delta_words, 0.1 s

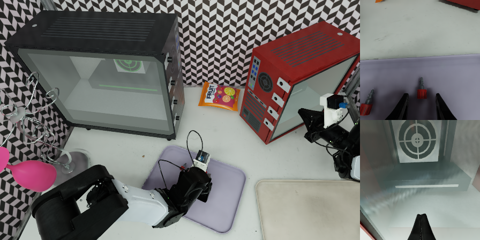R 346 573 468, -46 11 88, 89 2 46, 0. L 23 704 328, 38 59 71, 88 -1 -47, 37. Camera 725, -6 78 62, 100 8 0

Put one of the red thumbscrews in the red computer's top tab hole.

R left 1 away 1 tipaway 0 L right 4 down 2 away 6 tipaway 1 open 1
